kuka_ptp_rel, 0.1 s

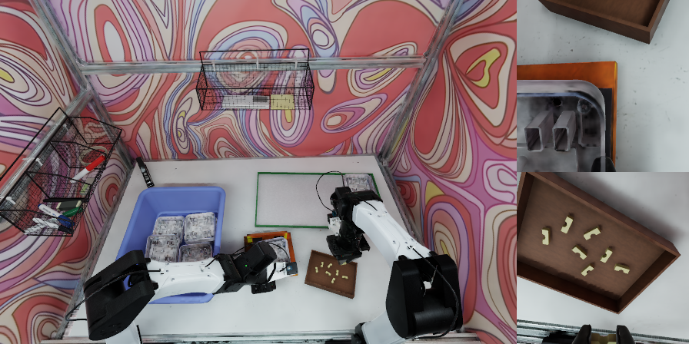R joints 7 89 66 -77 0 -3, 224 -279 107, -16 -3 -99, 16 -99 0, 16. L joints -61 103 56 -7 -1 28, 211 -74 45, 30 -50 -81, -95 -11 -28, 2. Camera -100 -44 873, 66 1 -75, -1 -100 -3

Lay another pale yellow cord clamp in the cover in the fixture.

R: GRIP(11.4)
L: PTP_REL {A1 -0.15, A2 -1.21, A3 -0.10, A4 -2.01, A5 -0.17, A6 -0.58}
L: GRIP(0.0)
